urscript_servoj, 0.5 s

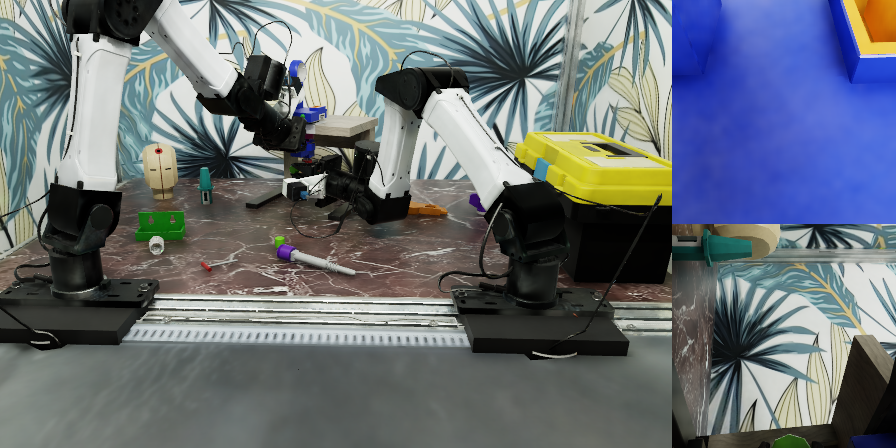R joints 30 145 69 85 -28 -88, 455 53 91, 52 84 14, -9 -10 99, 18. L joints -31 105 62 16 -9 -3, 459 54 144, 82 -33 -47, -38 -92 -2, 26. Camera -658 -73 354, 95 4 -32, 4 -100 0
servoj([0.5286, 2.5243, 1.2056, 1.4786, -0.4861, -1.5320]) # right
rq_move(207) # right
servoj([-0.5467, 1.8399, 1.0808, 0.2782, -0.1629, -0.0544]) # left
rq_move(185) # left

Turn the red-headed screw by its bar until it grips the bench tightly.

servoj([0.4687, 2.4577, 1.2226, 1.2765, -0.7420, -1.5389]) # right
rq_move(223) # right
rq_move(255) # left
